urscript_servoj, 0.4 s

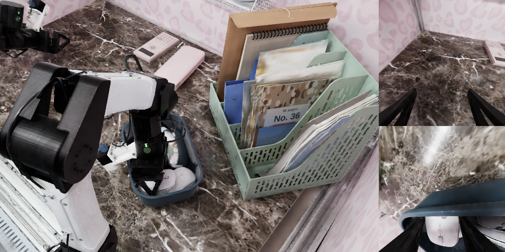R joints 18 93 56 -64 7 -109, 218 -254 45, -15 -17 -97, 77 59 -22, 59. L joints 5 89 26 34 -6 -8, 389 354 76, 86 17 -48, 23 -97 7, 89. Camera -39 -567 691, 51 41 -75, 64 -77 1
servoj([0.3166, 1.6308, 0.9835, -1.1095, 0.1162, -1.9027]) # right
rq_move(87) # right
servoj([0.0804, 1.5591, 0.4540, 0.6008, -0.1005, -0.1350]) # left
rq_move(0) # left

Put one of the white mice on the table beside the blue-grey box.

servoj([0.3135, 1.5840, 1.1385, -1.3127, 0.1166, -1.9052]) # right
rq_move(122) # right
